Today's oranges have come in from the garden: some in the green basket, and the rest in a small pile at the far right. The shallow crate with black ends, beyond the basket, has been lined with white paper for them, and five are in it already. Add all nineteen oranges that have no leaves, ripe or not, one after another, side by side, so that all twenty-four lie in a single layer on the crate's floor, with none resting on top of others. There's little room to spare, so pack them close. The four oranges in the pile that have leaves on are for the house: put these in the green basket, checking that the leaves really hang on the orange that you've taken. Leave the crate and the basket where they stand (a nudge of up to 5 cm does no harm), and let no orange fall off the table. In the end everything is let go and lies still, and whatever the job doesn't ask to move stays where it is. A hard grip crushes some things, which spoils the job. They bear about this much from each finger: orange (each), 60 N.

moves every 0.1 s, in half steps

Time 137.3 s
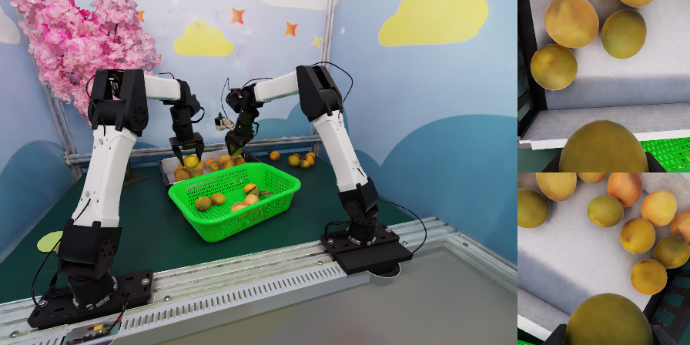C523 R475574474468588536550483585055 L439576447503599514588491546055

R502506499 L500494500
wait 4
L494528502494500502500
L488556503490500503500
L487582506484500503500
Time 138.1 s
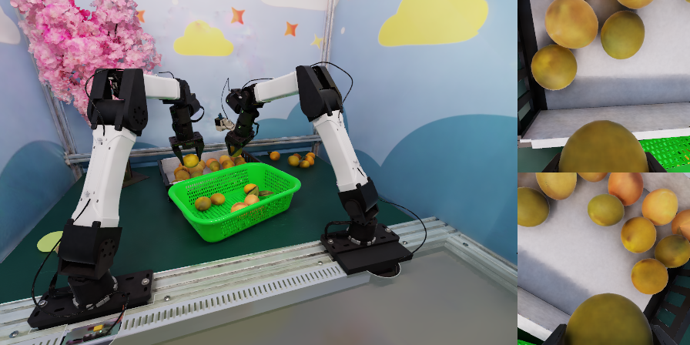C523 R475574474469588535550483585055 L439576448503599515588490546055

L487610504478500504500
R487522518 L488614503476500505500
R475540534 L492604500480502504500
R465564545 L493594498487502504500
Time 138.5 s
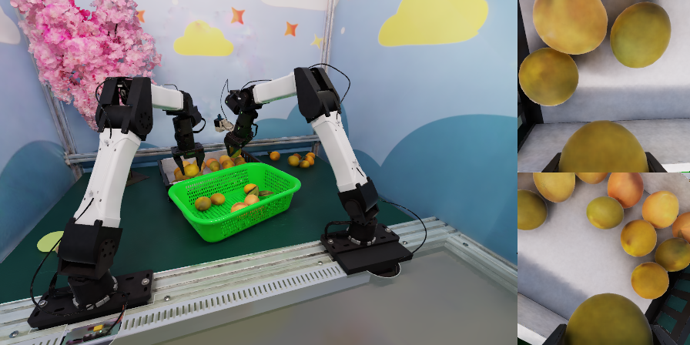C523 R473577476469588535550483585055 L438586448502600508588494547055

R460580549 L493592498490502503500
R471582536 L494594500490502503500
R475574528 L494592502492500502500
R481562522 L496582499492500502500
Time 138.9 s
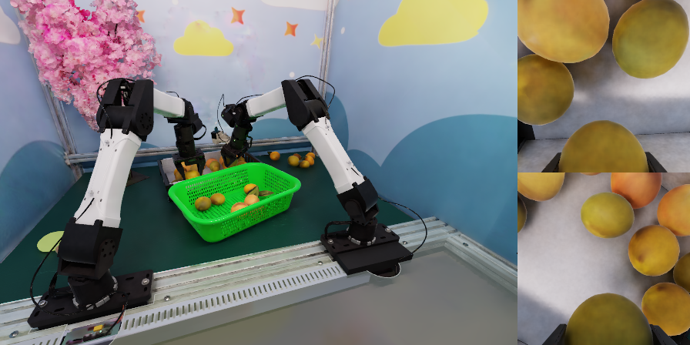C523 R469589480469589535549484585055 L438593449502600508588494547055

R488564516 L494574495490500503500
R494570508 L480558489490500503500
R495572506 L467548480490500503500
R495556506 L454544470490500503500
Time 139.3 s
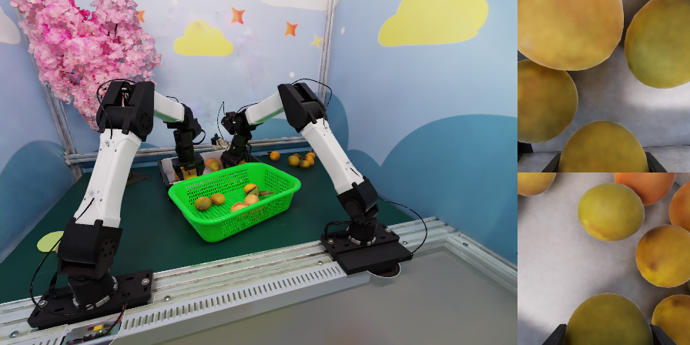C523 R468596481469588535550483585055 L436598448502600507588495547055

R497542505 L447530469492502502500
R502526520 L461514480
R508516533 L473510485
R513514546 L494512493497502503518
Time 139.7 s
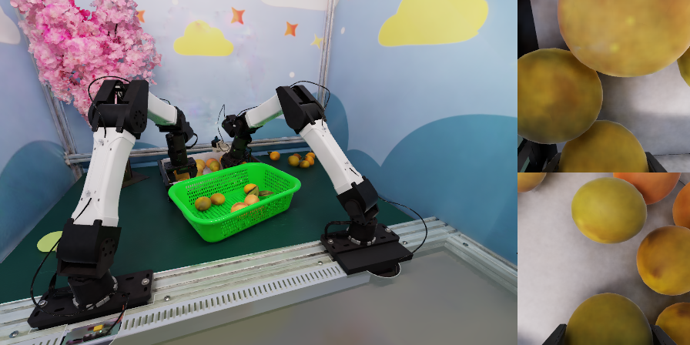C523 R468598483468588536549483585055 L431599445502600506588496547058

R518508553 L506514500497502503518
R515510537 L507512502497502503512
R512516519495498497500 L502512501
R507526494493498496500 L501500498
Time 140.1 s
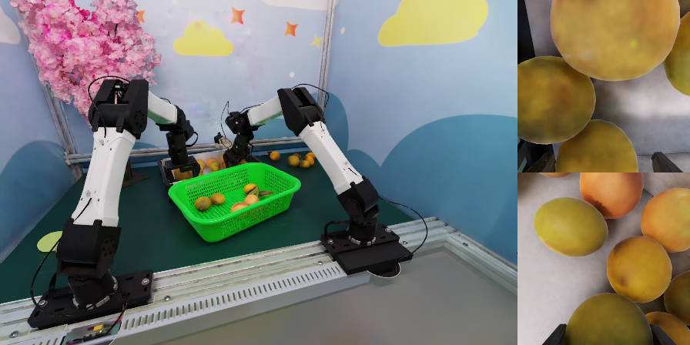C523 R469596489466586537550482585055 L431598447502600508588494547072

R500530479493500496500 L500490492493500504500
R503530480493500496514 L497462488492500502500
R506530484494500493509 L496440487492500502500
R512528490494502493500 L496450485492500502500
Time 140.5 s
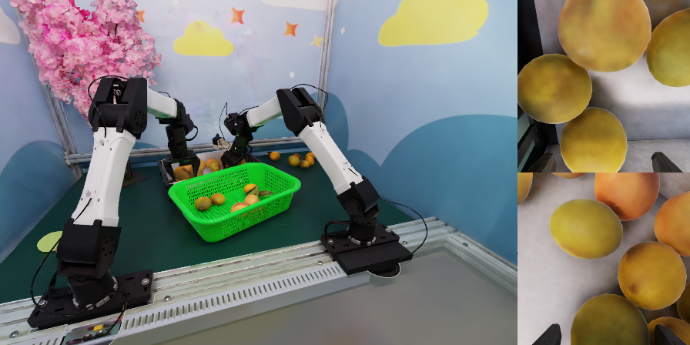C523 R468597487465586536548483586066 L432591447502600508588494547072

R514522492494502493500 L502442479495504504500
R514520492494502493500 L510436470495510506500
R514518490494502493500 L514436471496512507500
R515504487494502493500 L530438466498516509500
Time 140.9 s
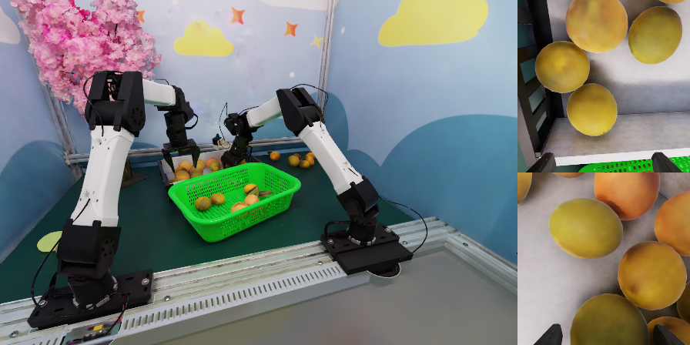C523 R468598487465586536548483586065 L434580446502600510589494544072

R518490482494502493500 L543446461498518509500
R522464475494502493500 L555464453497518511500
R525436466494502493500 L562476455497518511500
R523434471496502495500 L542492465497514511500
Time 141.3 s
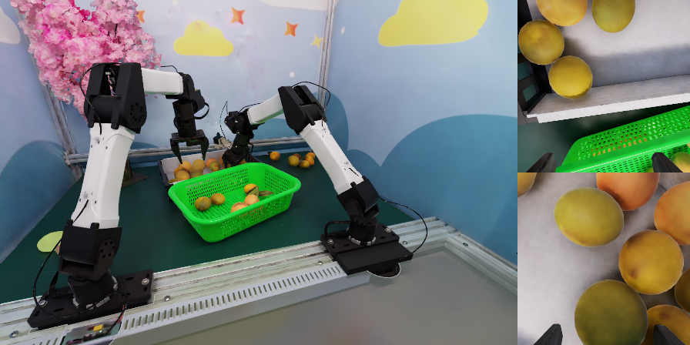C523 R470594485467588535548483586065 L444571441500599513594495534072

R532422480498504494500 L539504464495512512500
R546422487499504490500 L541514461496510514500
R543440490497502488500 L532516466495508512500
R554442501499502488500 L546516464497510511500
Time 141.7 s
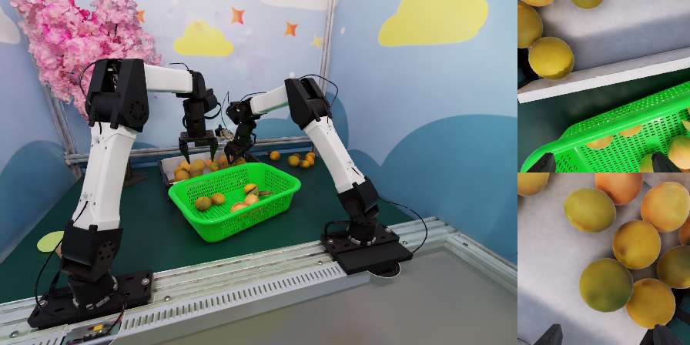C523 R474586483470589534548483586065 L452570435498599513596499526072

R571444517502502487500 L554514464500512513500
R589450528503502482500 L562518461502514514500
R595450535505500482500 L572520460504518515500
R592456536505498480500 L570522463504516515500
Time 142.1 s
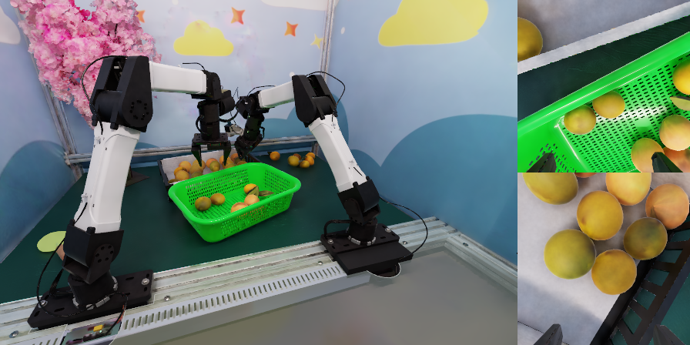C523 R486582487478591535549479585065 L464571428495599515599503515072

R589462535504496478500 L566522468506516515500
R587464535504496478500 L564524469506514515500
R589470535504496478500 L563530467505514517500
R591480534502496477500 L565532467505512517500
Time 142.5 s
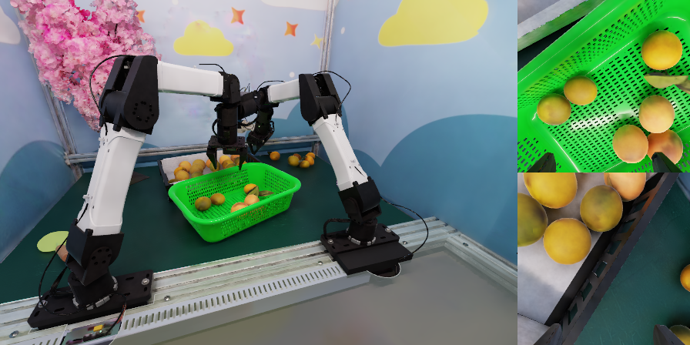C523 R499578494486592537547473584065 L477571422493598519600507504072

R591488534499496475500 L566536468503512518500
R590492536499496475500 L565542473503510516500
R588504537499496473500 L562548478501508518500
R589524535494498473500 L555552480501506518500
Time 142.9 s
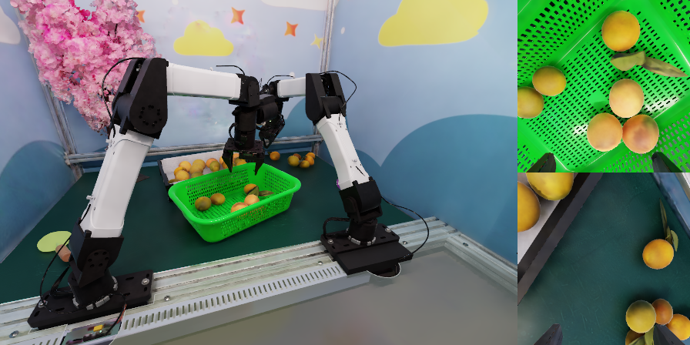C523 R512574501494591541544465583065 L490572416492597524599510495072

R586534529492498473500 L543550483499504517500
R564530519492496479500 L524544489498500515500
R554524515493496483500 L512540497498498515500
R546518514494496487500 L505538496498498515500
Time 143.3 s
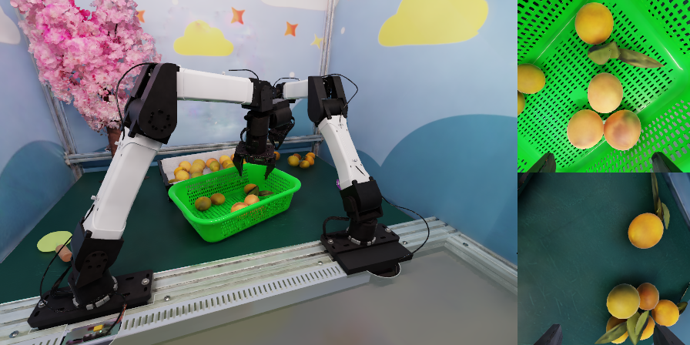C523 R522576505501591540541463583065 L496573414491596526599511492072

R542518515495498489500 L504538499498498515500
R541520513495498489500 L503540497496498514500
R532520511493498490500 L503540497496498514500
R526520509493498492500 L501540498496498514500
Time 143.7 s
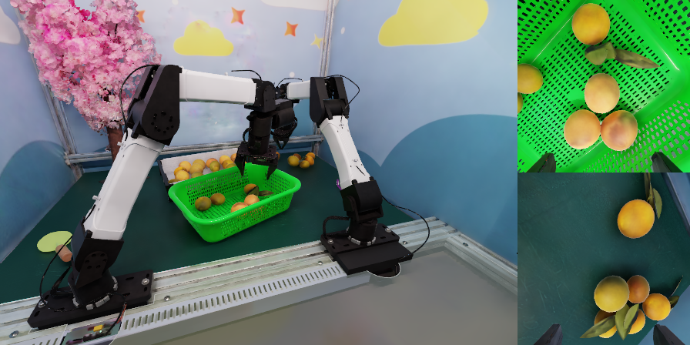C523 R527577508504591541539461583065 L498573413491596526599512492072

R523520506494498493500 L498540499496498514500
R524524503493500492500 L498540499496498514500
R526524503493500492500 L498540499496498514500
R526524505494500493500 L498540501496498514500
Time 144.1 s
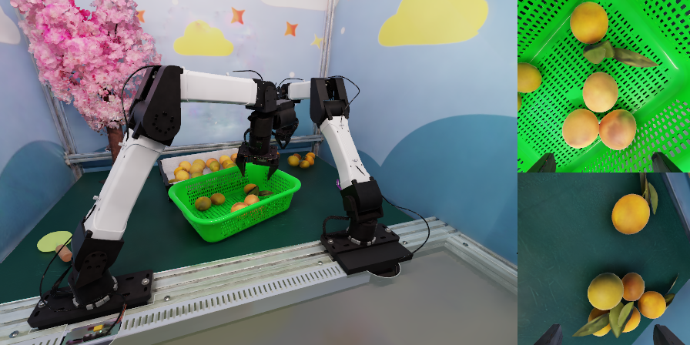C523 R530577509505591541539460583065 L498573413490596526599512492072

R524526503492500494500 L498540501496498514500
R520526503492500494500 L496540501496498514500
R513524500493500496500 L494540500496498514500
R508520500494498495500 L494538500496498514500
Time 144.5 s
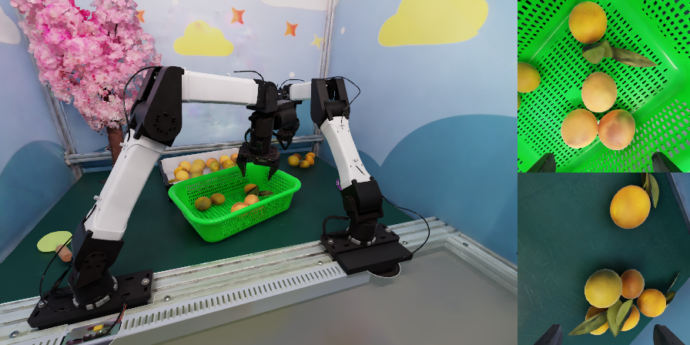C523 R531578510506591540538461584065 L498574413490596526599512492072

R506516500495500497500 L494538500498498513500
R506516500495500497500 L496534499497500511500
R506516500 L496522499498500507500
R506512498 L496510499
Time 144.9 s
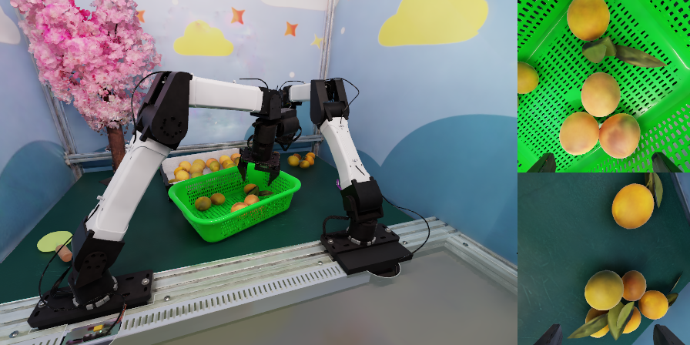C523 R532580510507592539538461584065 L498578413486596525598517492072

R505504496 L496504499
L496504499
L496504499
L498504499
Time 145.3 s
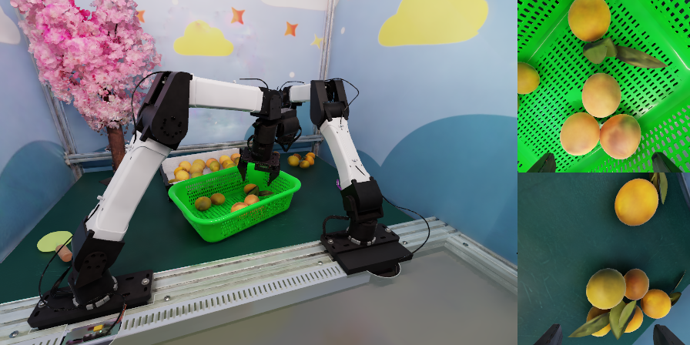C523 R532580509507592538538462585065 L498578413485596525598517492072

L498504499
L498504499
L498504499
hold
hold
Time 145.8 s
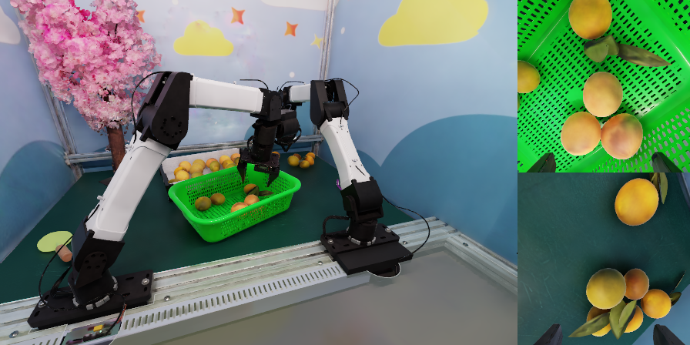C523 R532580509507592538538462585065 L498579413485596524598518492072

hold
hold
R508522514499502511507 L493526506503500497500
R519544528497504520507 L487554512507502494500
R517566539498506528500 L487564520510502491500
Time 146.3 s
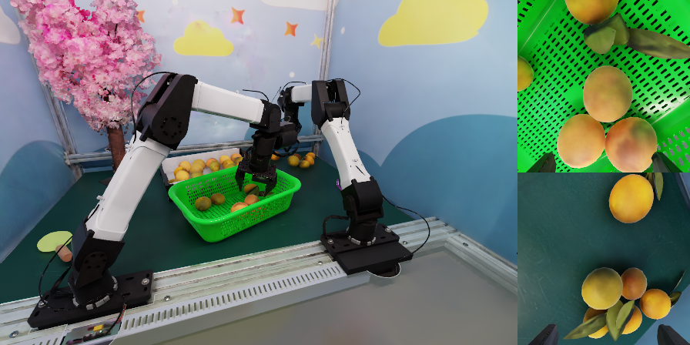C523 R535582512505592538541463584071 L494589411480596521597522491072

R507584540494506531500 L500540537518502482500
R488592537495502524500 L516520554521502477500
R472590533497498518500 L512536549516502485500
R471572529500498513500 L512536542511504488500
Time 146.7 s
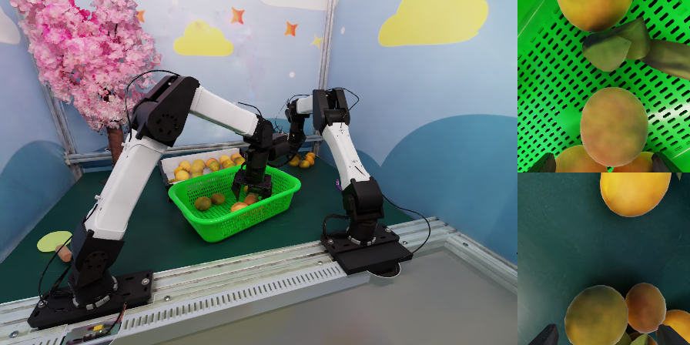C523 R539596516499594534546470584071 L493596415485596525598518493072

R473550529505498511500 L513536536510504491500
R490530515505500509500 L511530530507504494500
R508534500502500506500 L507524525505502494500
R517534487 L506514519505502496500
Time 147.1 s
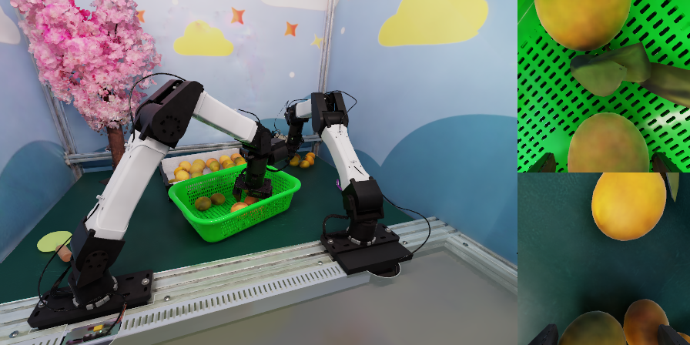C523 R537598520495592539546467583071 L493601418487595527598516493072

R530532473494500502500 L504508513
R535528469490502501500 L505502511503502497495
R535526469489502499500 L505500509503502497495
R531528470487504498500 L503498510501502498490
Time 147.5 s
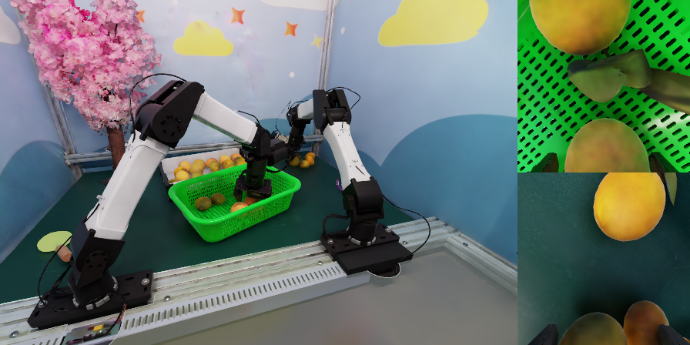C523 R537598520491591542545466583071 L494602418487595528599515493067

R531530470486504496500 L503498510501502498490
R531530470484506496495 L502498508502502499490
R531532470484506496495 L502498506502502499490
R531532470484506496490 L503498503502502499490
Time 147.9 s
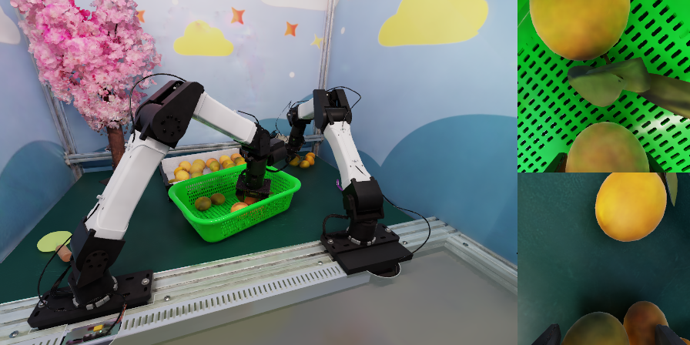C523 R537598520490590542545467583066 L494602419488595528599515492052

R531530472486506496490 L503498503502500499490
R531528477488506495490 L503482497500500500490
R528528481488506493490 L505464494500500500490
R525514480490506493490 L508434491500500500490
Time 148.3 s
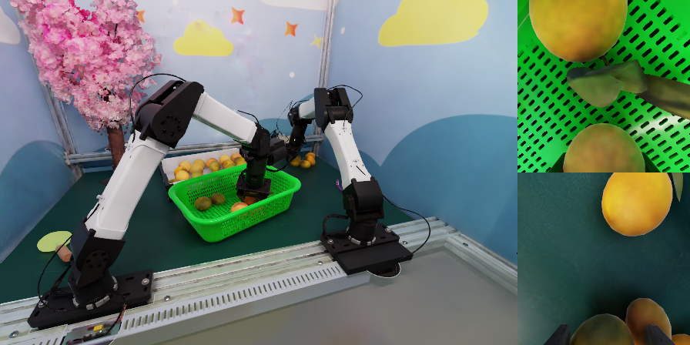C523 R537598518489591540545469584052 L494601419488595528598515492047

R524500476490506493490 L514408492501500498495
R525494478491506492490 L514410492503500497495
R517460474496506493490 L495402489503496497495
R509426468498506494490 L475392484505494496505
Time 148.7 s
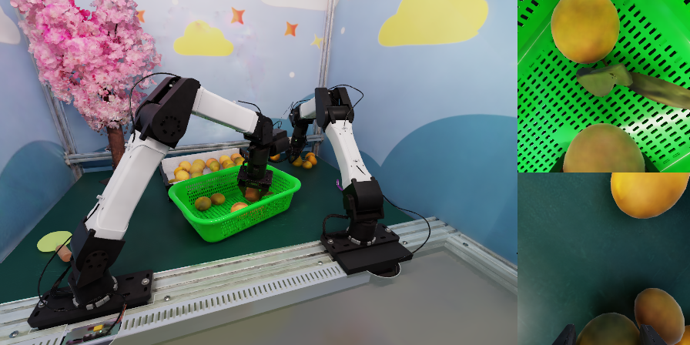C523 R540599514492593535546472585044 L494594419486595527598516491047

R498400459499500496490 L454386492507492494500
R477378463505494503490 L446386501512492490500
R463384480512492507495 L448408507512492490500
R442388479515488508495 L437430504508492493500
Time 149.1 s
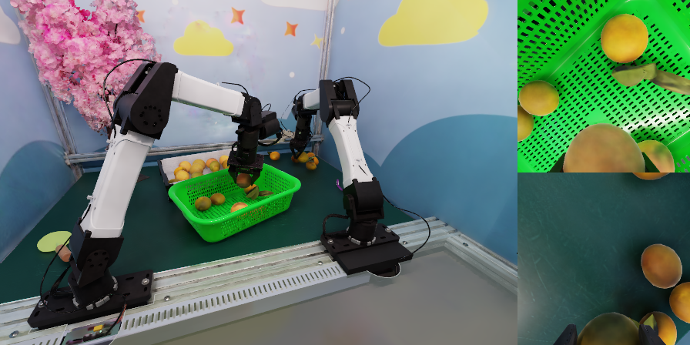C523 R544589507497596529546475585043 L487581419488595530599513496047

R424398476515484510495 L432442501507494496500
R407408467516482512505 L422442504507494496500
R389410463517478514500 L418432511510492493500
R379414464519478515500 L420428513512494490500
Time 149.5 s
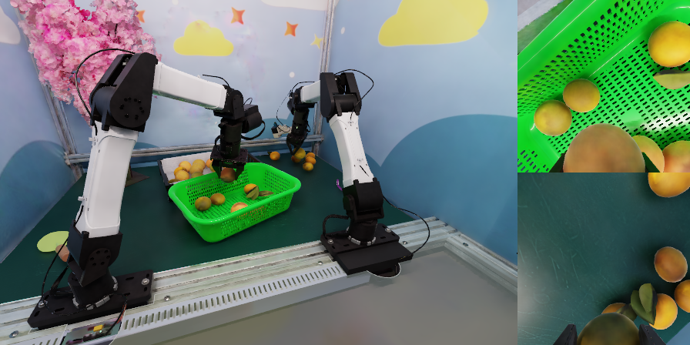C523 R537583500495596528541476588043 L474577421486595529599514501047

R379418471520478517500 L425432513514494490500
R379428471520478517500 L427438513514496490500
R377432471520478519500 L429442514513496488500
R373436472519478522500 L429444514513496488500
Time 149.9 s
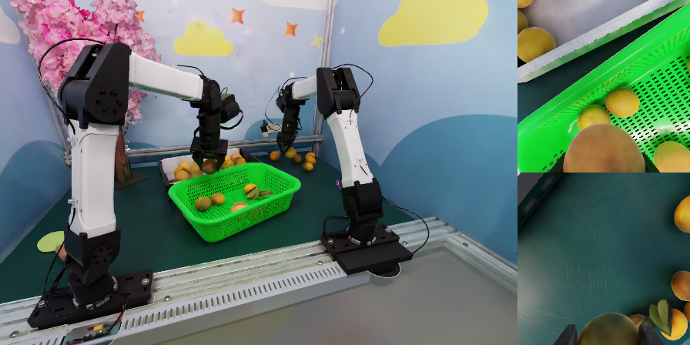C523 R525580492492596527534477591043 L459571423486594531599512507047

R369434473521478523500 L432442516513496488500
R369434478524478524500 L434444515515496487500
R368436476524478524500 L434446515515498487500
R366436476522478525500 L431452514515498487500
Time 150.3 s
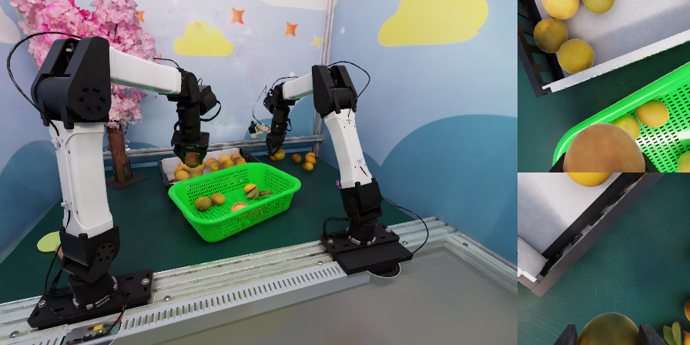C523 R512579485488595527526477594043 L446567426486593533599510513047

R364438477522478527500 L430452518515498487500
R366440474522478527500 L432458518515500487500
R365440473522480527500 L433460519515500487500
R364440471522480527500 L439468518515502487500
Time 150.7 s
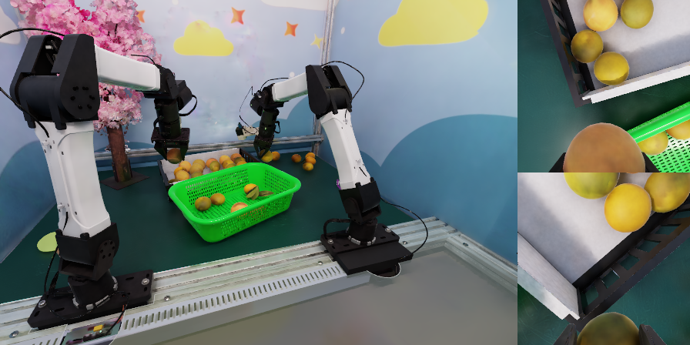C523 R499579479483595527518476595043 L431565428487593534598506519047

R364440471523480529500 L443470519516502489500
R366444470520482527500 L455476517516504491500
R371446471520482527500 L466476518516506491500
R391444484520486525500 L484474515516506491500
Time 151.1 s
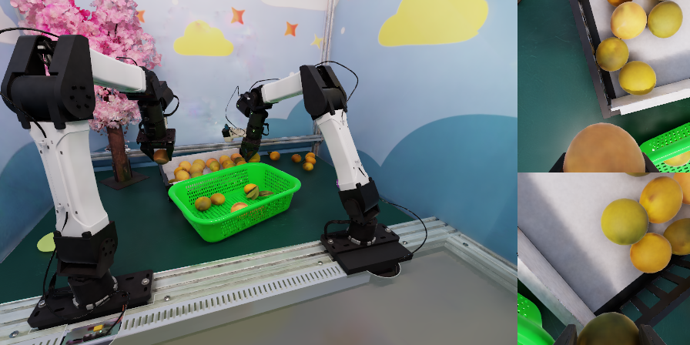C523 R487579473478593528512474596043 L421566430488593534598504521047

R399448488520488525500 L494470514519506493500
R405452490517490524500 L500472513517506493500
R407456489517490524500 L501472510517504493500
R407458489517490522500 L500470513517504493500
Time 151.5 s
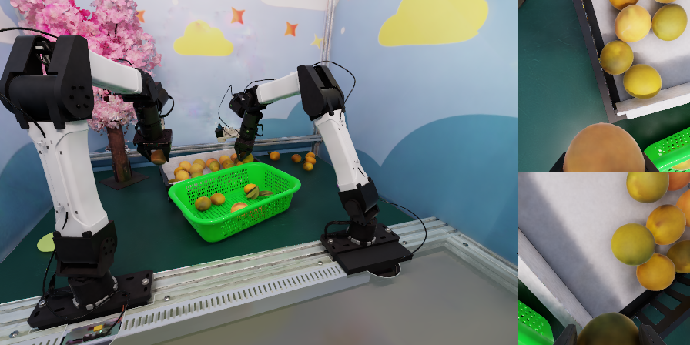C523 R481579470475592529510472596043 L419567430490593535598503520047

R417458493515492523500 L501468512517504495500
R424462495514492521500 L505468509515504496500
R427464498514492521500 L507466508515502496500
R424464497514492521500 L507466508515502494500
